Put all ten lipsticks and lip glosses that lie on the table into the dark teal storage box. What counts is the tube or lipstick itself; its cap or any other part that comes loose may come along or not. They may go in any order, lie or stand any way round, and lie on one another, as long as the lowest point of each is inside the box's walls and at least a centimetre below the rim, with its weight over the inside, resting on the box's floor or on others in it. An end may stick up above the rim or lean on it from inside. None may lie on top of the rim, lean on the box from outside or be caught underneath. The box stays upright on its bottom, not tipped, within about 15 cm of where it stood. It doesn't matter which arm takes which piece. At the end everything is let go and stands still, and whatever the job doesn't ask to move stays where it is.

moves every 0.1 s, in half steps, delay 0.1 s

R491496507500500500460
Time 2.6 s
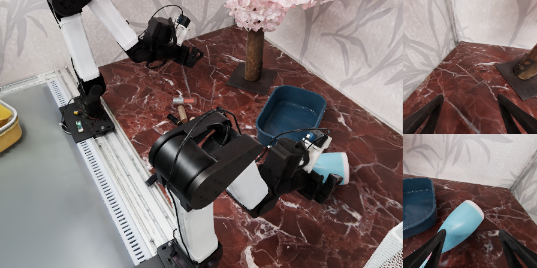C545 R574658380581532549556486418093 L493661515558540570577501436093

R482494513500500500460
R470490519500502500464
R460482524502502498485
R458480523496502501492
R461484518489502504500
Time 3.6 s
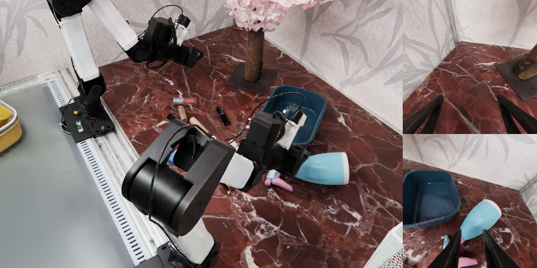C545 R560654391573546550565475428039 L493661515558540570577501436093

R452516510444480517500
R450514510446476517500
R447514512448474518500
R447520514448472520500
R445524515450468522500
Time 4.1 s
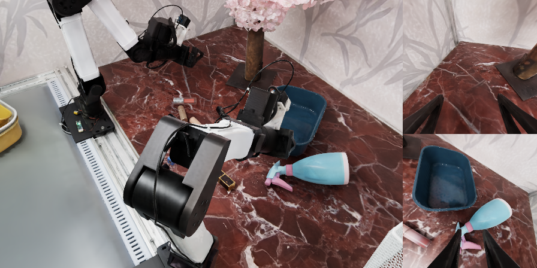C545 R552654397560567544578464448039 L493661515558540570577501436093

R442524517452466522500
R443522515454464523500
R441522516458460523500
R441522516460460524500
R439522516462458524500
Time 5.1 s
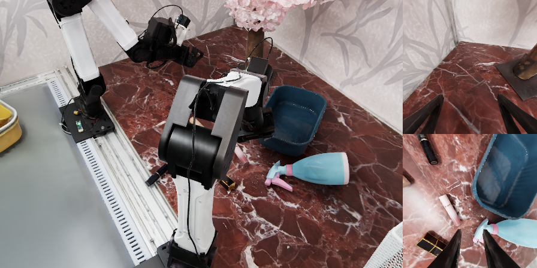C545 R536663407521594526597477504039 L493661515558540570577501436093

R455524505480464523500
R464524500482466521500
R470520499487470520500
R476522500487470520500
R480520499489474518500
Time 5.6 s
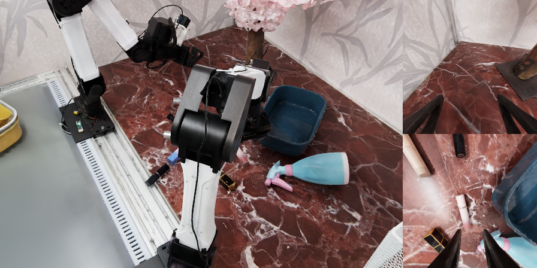C545 R530669410504598519596491526039 L493661515558540570577501436093

R482518497491478517500
R488514496492484513500
R490514496494486513500
R490516498494486513500
R490510496494490511500
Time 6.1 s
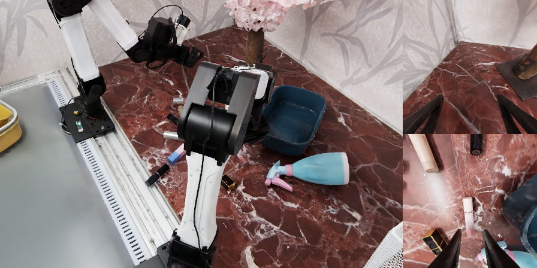C545 R529672410497599517594497534039 L493661515558540570577501436093

R492504497494492509500
R493498495497496508500
R492496497497496506500
R493498495495498505500
R493498493495498505500
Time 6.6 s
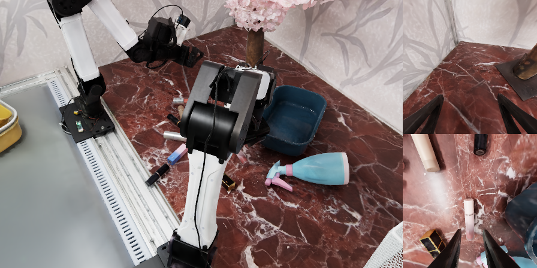C545 R529673411496599517593498537039 L493661515558540570577501436093

R495500495497498506500
R495502495
R497502495
hold
hold
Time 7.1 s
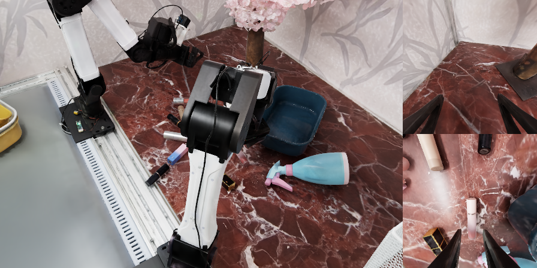C545 R528673410493599515593501538039 L493661515558540570577501436093

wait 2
R499520506
R496540510500502498500
R496550510
R495552507
R495542503
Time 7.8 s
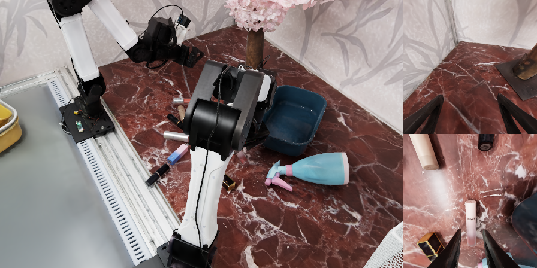C545 R529679410493599514593502538039 L493661515558540570577501436093

R495534503
R495530503
R494532501
R492534499498502500488
R492536497498502500488
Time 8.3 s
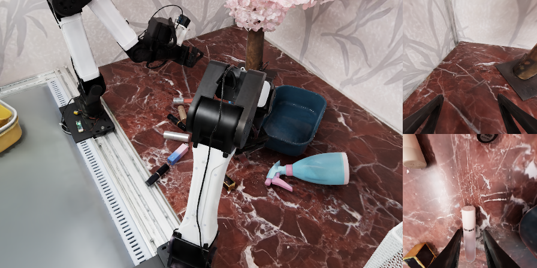C545 R529682412494599516593500537031 L493661515558540570577501436093

R491534494498502500480
R489534490496500501486
R495494493496500499478
R499454494494500499483
R508430501494506501483
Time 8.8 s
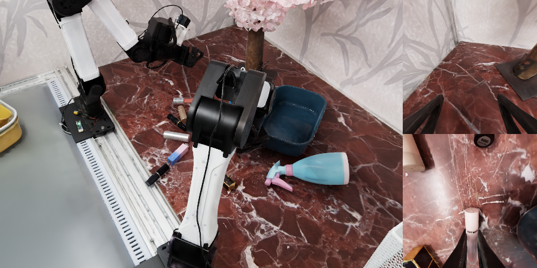C545 R529680412493599515593501537018 L493661515558540570577501436093

R520410513498512500483
R528410517498524502490
R533418511495536505490
R521450497493530507490
R506486487491520507490
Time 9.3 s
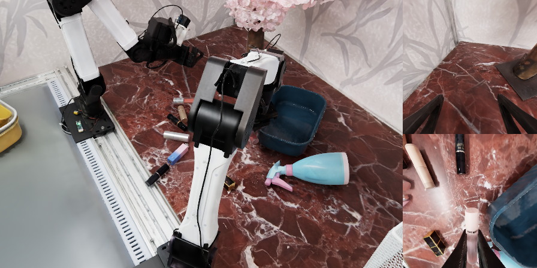C545 R536662419496598520597499526018 L493661515558540570577501436093

R491512478489512506490
R489514482489506504490
R492510488493506503490
R493510493496504501490
R495508495
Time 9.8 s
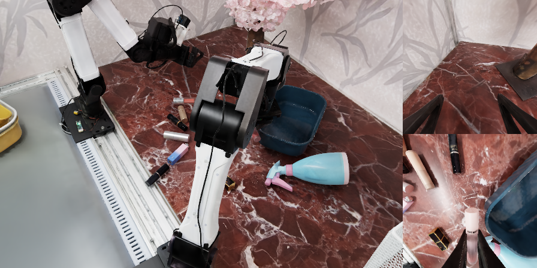C545 R535663417494598517597502522018 L493661515558540570577501436093

R497508495
R499506496
hold
hold
hold
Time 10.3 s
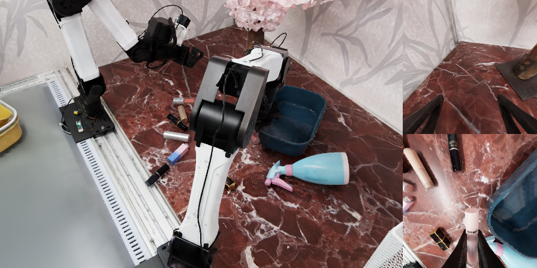C545 R535664416493599516598503521018 L493661515558540570577501436093

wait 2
R516490511500506500490
R531482521500512502490
R550466539502526502490
R565454547503536505490
R571452546503544507490
R570458544501548508490
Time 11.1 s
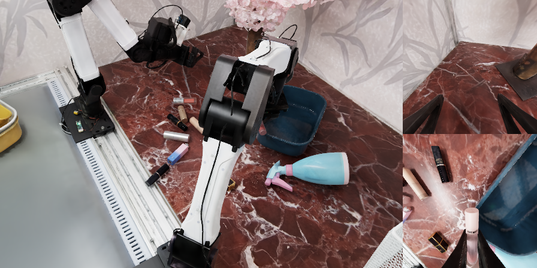C545 R546658426496598519600503504018 L493661515558540570577501436093

R559494536498548512490
R550524529496550513490
R532558515495550515490
R523570510498548514490
R513550508503536509490
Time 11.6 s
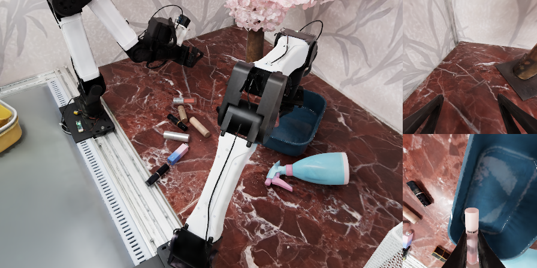C545 R553667428494599515597509476018 L493661515558540570577501436093

R512544514507532505490
R513540520510530504490
R513538520510528502490
R513532520510526502490
R511518518510518500490
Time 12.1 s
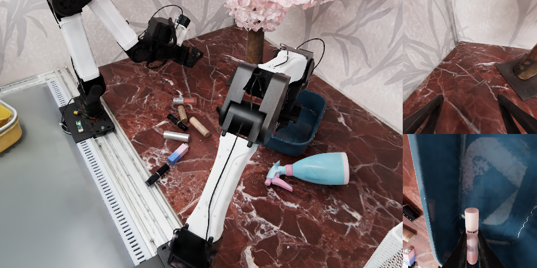C545 R553675428495599515591511461018 L493661515558540570577501436093

R511516518510516500490
R510514516510514502490
R510512514508512501490
R508510513508512501490
R508512513508508501490
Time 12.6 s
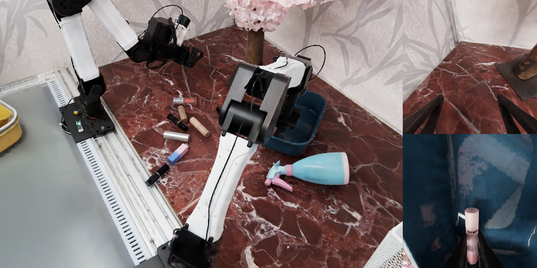C545 R553678429495598517588512454017 L493661515558540570577501436093

R506516511506506501490
R506512511506504499490
R508508512506502499514
R507508509506502501512
R506504511506500499510
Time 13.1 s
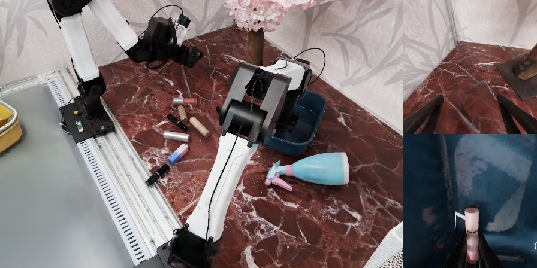C545 R553680429496598517587512452029 L493661515558540570577501436093

R507504509
R505502507
R507500509
R507500509
R507500509
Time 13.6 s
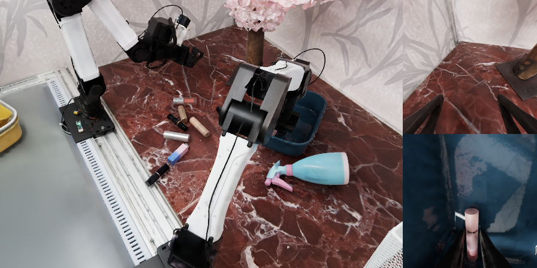C545 R553681429496598518587512452029 L493661515558540570577501436093

R505500507
R504500503
hold
hold
hold
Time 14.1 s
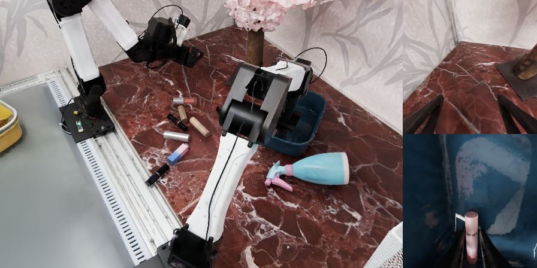C545 R554680430496598520587513452029 L493661515558540570577501436093

hold
R500482498
R502460498
R502432500500496500500
R502410502500490498500
R488404502499478496512
R474406500497468495512
R451420502495462495507
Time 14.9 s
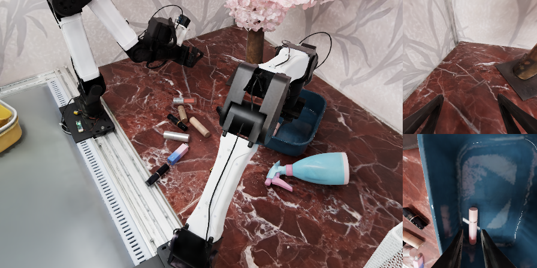C545 R556667432497598522590512457040 L493661515558540570577501436093

R434432505493458495500
R415454514491454494500
R406468519491454492500
R410490519491456492500
R416506518491458490500
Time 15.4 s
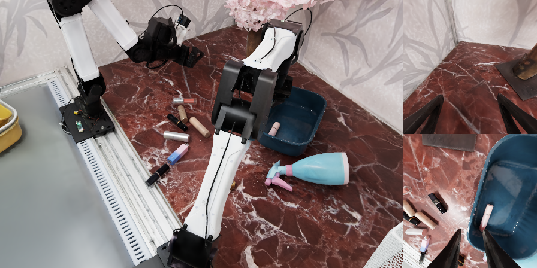C545 R542658437495598520598509482040 L493661515558540570577501436093

R421516521493458491500
R425520524496458489500
R429530525498458489500
R433536525498458489500
R454530519500470490500
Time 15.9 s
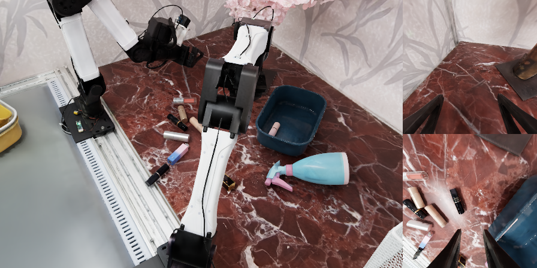C545 R526663443493598516599506509040 L493661515558540570577501436093

R467532517500472490500
R473530514500476490500
R475530514501476492500
R473528514501478492500
R480528509501480494500
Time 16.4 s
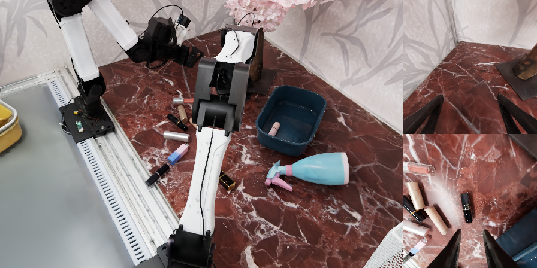C545 R522668445493599515598504520040 L493661515558540570577501436093

R488522510501484494500
R493520507501488494500
R495520507501488494500
R493520505499490494500
R493520505499490494500
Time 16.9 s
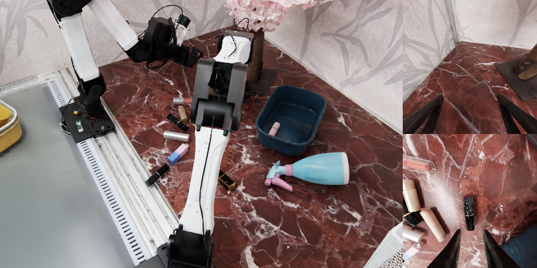C545 R521672446493599515597503526040 L493661515558540570577501436093

R491516505499490496500
R491510503499492496500
R491506503499494496500
R491502503501494496500
R492500501501494496500
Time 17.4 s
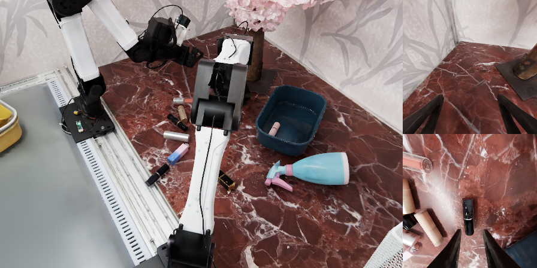C545 R521674446494599515596502527040 L493661515558540570577501436093

R492500501501494496500
R492498501
R494494501
R498494500
R502494498
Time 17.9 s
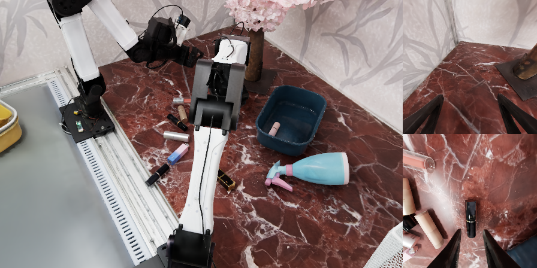C545 R520675446495599514595501530040 L493661515558540570577501436093

R502494498
R502490500
R502490502
R502490502
R502490502
R502490502
R502490502
R502490502
R502490502
R502490502
R502490502
R502492502
R502492502
R500492502
R500494502
R500496502
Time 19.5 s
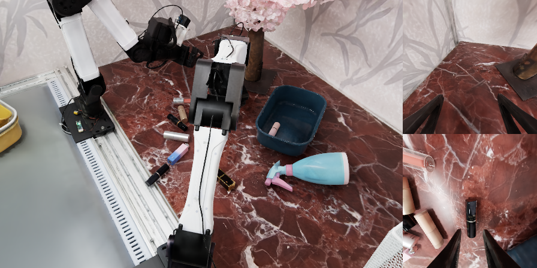C545 R520675446495599514595501530040 L493661515558541570577501436093

hold
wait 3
R495516505
R492530513
R493540515
R493550515
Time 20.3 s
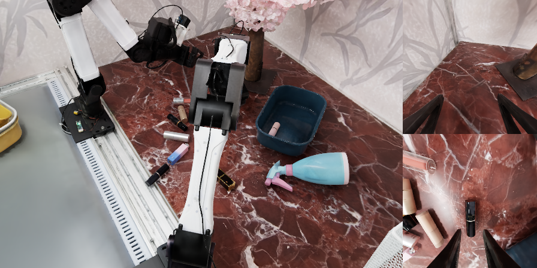C545 R520674447495599516595500530040 L493661515558541570577501436093

R492562511
R491572505494500501500
R490582500491502503500
R491592494488502502500
R489598490487500504489
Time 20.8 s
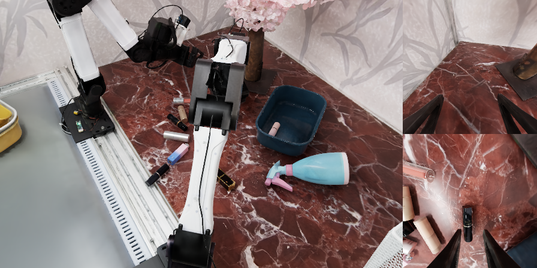C545 R520675450496598520595498530040 L493661515558541570577501436093

R489598490488500502489
R489586490489500502480
R491574492489500502486
R500522488492500501476
R505474485494500501481
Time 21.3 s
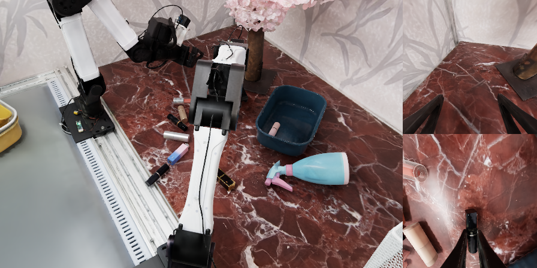C545 R520679450496598519595499530019 L493661515558541570577501436093

R518450479498506500482
R526428478504510499482
R539422474506520499490
R550422470506528499490
R539460472500524500490
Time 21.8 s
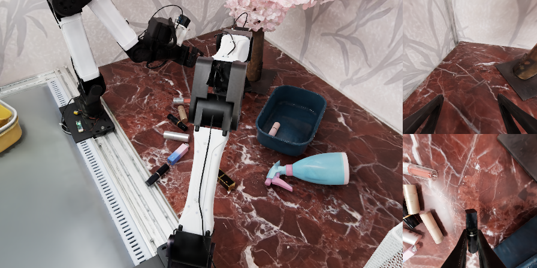C545 R524665448497597524597497524019 L493661515558541570577501436093

R522494479496516501490
R507516485494508501490
R502522490494506501490
R500522490494504501490
R499520492494504501490
